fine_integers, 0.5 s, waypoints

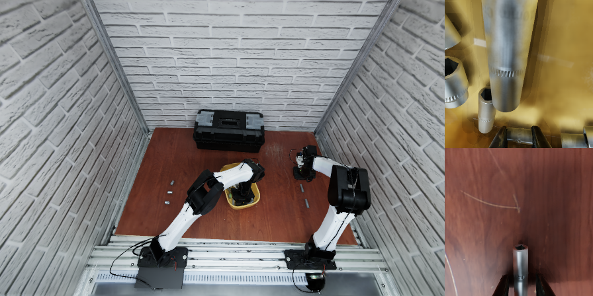R 397 -366 15, 25 -8 -97, -1 -100 8, 24. L 229 -24 21, -31 11 -95, 17 -97 -17, 23. Camera -113 66 891, 63 0 -78, 1 -100 1
39697,-36615,1525,30348,-29,3839,2382,22922,-2392,2128,-29504,-2967,4477,2335

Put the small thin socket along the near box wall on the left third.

39686,-35615,9525,30262,13,3839,2414,23922,-2381,9128,-29567,-3053,4415,1286
